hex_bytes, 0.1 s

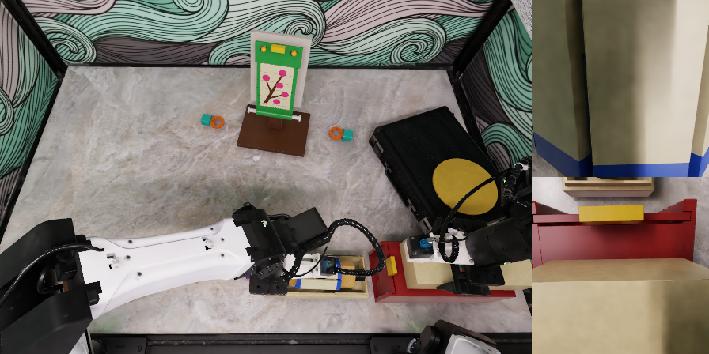R 314 590 143, -25 97 1, 1 -1 100, 82. L 22 665 142, 12 99 7, -3 7 -100, 24. Camera 708, 1 88 47, 100 -1 0

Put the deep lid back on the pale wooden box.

8008008008008008008FB7F280A81182880A808FFF
